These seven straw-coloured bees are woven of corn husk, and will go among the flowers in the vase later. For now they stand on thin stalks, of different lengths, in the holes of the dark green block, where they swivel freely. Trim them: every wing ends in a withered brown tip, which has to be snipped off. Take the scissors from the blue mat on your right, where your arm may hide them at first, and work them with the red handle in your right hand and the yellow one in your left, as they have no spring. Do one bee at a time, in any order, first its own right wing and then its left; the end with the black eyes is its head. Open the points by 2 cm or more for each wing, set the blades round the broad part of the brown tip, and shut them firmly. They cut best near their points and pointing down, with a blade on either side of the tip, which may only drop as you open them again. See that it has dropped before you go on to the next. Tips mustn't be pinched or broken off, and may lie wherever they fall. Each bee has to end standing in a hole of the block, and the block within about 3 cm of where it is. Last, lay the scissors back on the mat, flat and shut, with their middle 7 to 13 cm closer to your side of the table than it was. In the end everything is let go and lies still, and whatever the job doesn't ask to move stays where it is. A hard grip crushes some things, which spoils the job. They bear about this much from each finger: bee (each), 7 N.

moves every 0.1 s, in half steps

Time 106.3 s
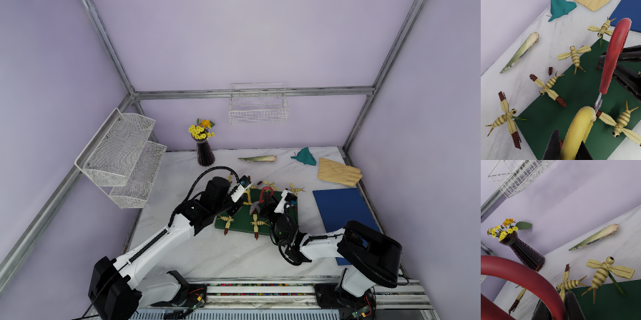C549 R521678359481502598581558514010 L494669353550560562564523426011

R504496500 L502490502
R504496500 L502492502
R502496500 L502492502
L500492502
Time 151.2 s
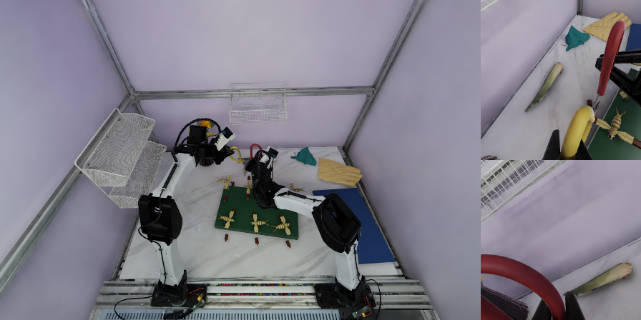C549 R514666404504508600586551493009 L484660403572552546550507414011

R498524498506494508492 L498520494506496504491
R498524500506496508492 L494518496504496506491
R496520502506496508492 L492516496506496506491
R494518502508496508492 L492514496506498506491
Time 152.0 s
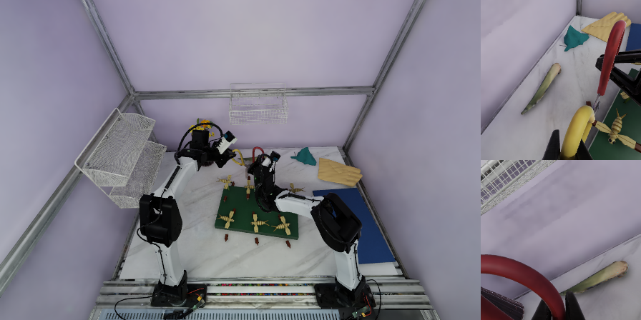C549 R516669403505507600585552492009 L486663402572551547550508414011

R484528503504494498492 L490524495501496516491
R482528503502494500492 L486524497501496514491
R482528503502494502492 L486522497501496514491
R482528503502494502492 L484522497501496514491
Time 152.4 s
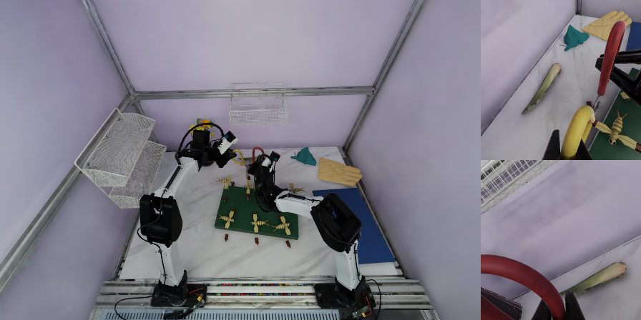C549 R516669403505507600586550493009 L487663402572551547550509414011

R482528503502494502492 L484522497501496514491
R482528503502494502492 L484522497499496514491
R484524501502494502492 L486520495499496512491
R488514499 L490512493500498508491
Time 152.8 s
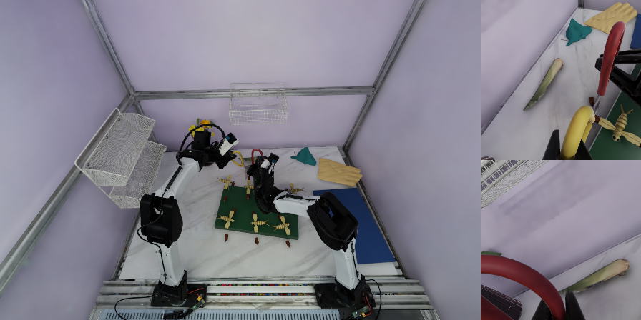C549 R515672403503506600586551494009 L486666402569554548550512414011

R492506500 L494506494
R496496500 L494500496
R498494500 L496498496
R498496500 L498500496
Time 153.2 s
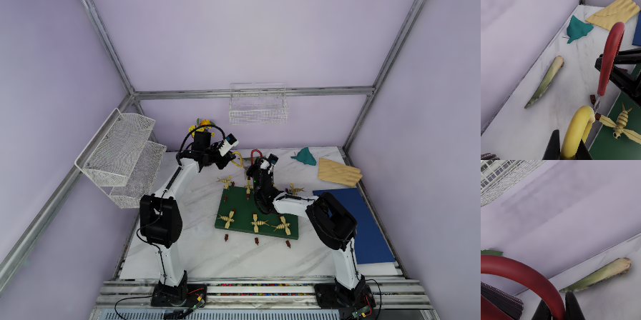C549 R514673403502506600586551495009 L486666402568555549551513415011

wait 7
R498500500500500496492 L500502498498502502491
R494502502498500492492 L502502498498504506491
R490498501499500484492 L508496498499504514491
R488492501499500474492 L516492499499504524491
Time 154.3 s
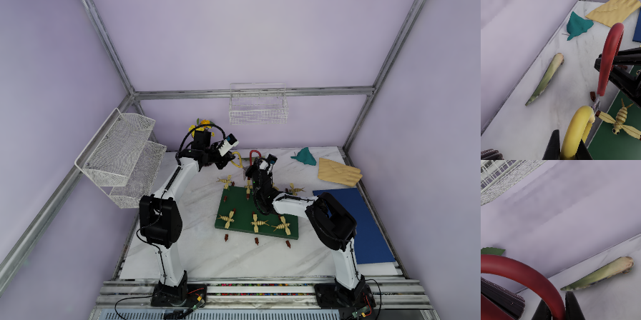C549 R512672403501506600587550496009 L485665401565558549550515415011

R472484498501494474492 L532500496497508522491
R458484492503488476492 L549512489495512516491
R443482485505482482492 L557528481492516508491
R427476478507478488492 L565534476488520503491
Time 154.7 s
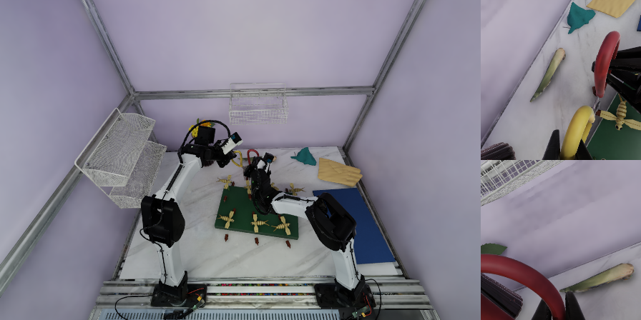C549 R511670402500504600590544498009 L486663401560563549548520415011

R431476480506478492492 L563534478488520499491
R433478482504478492492 L561536479488518499491
R433480482505478490492 L561538477488518499491
R433480482504478492492 L561538477488518497491
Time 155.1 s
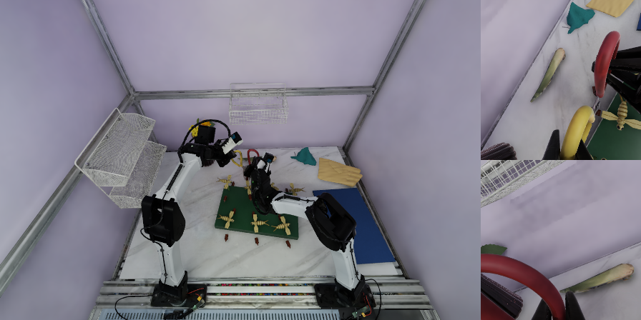C549 R511670402500504600590544498009 L487663401560563549547521414011

R458492492502486494492 L539532490490512495491
R486504501498496496492 L518526499494506492491
R512516509496504498492 L497520510497500490491
R512514509 L497518510497500490491
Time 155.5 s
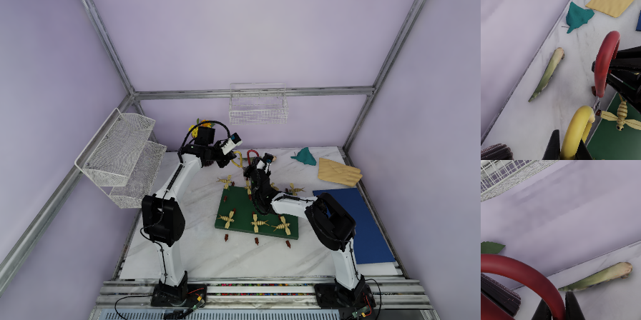C549 R511671402501505600590542497009 L486664401561563548548519414011

R520510507499504516492 L496512506499500478491
R528508508500506530492 L490510505500498466491
R524484507500506530492 L490484505500500470491
R516450509503504522491 L497448510503500478491
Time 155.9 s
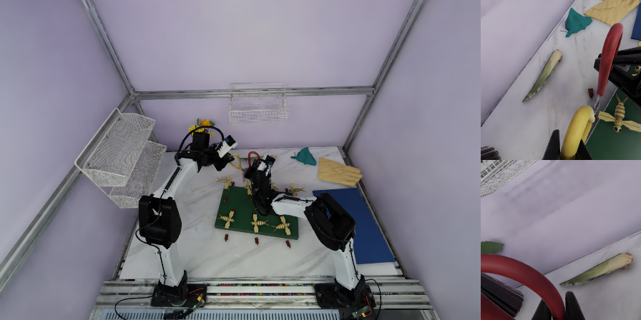C549 R511674402500508600587550496009 L484667401567558547550512414011

R515424483505504518492 L507418484507500490491
R517408455507504514492 L511402455508502494491
R524424429507506512492 L514416427508502498491
R523446413507506512492 L517438411508502500491
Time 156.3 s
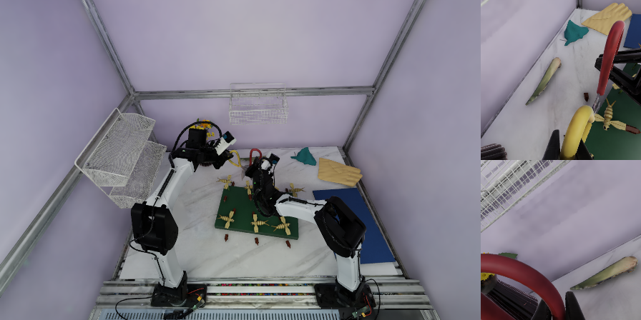C549 R512664395500504600582556498009 L484656394567555549550514415011

R519478415506506508492 L515470413506500502491
R517496443502506506492 L515490443
R520496457502508504492 L516492457504502500491
R524492463502508504492 L518488465
